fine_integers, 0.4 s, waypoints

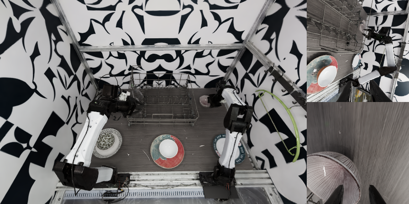R 502 -392 69, 25 3 -97, -96 -12 -26, 35. L 297 129 322, 32 -79 -52, 20 -48 85, 26. Camera -120 67 885, 63 -1 -78, -2 -100 0
50159,-39204,6894,-22035,19432,-2547,3490,29720,12896,32158,20904,4139,2251,2551

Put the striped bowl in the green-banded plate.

49926,-38657,5360,-22097,19522,-2106,1782,29719,12896,32151,20905,4140,2250,2638
